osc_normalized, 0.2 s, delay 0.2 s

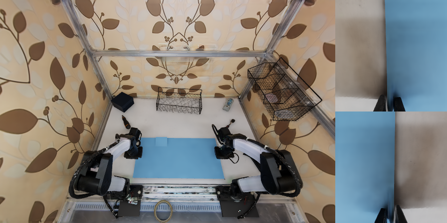R 200 -264 17, 3 1 -100, -1 -100 -1, 8. L 199 267 17, 5 0 -100, 0 -100 0, 8. Camera -134 60 880, 63 1 -77, 1 -100 0

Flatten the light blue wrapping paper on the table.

[0.000, 0.000, 0.000, 0.000, 0.000, 0.000, 1.00, 0.000, 0.000, 0.000, 0.000, 0.000, 0.000, 1.00]
